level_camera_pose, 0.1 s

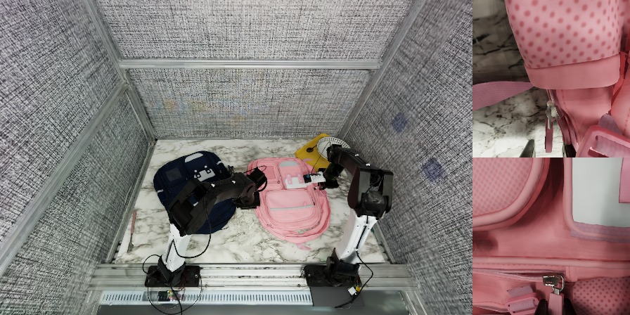R 420 843 505, -8 100 -1, -4 1 100, 11. L 68 862 408, 18 98 6, 98 -18 0, 21. Camera 886, 0 77 64, 100 0 0
R605711376492600499496501600011 L517715352518598506598482500021

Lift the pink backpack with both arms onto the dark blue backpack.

R605711376492600499496501600000 L517716354519598506598481500020
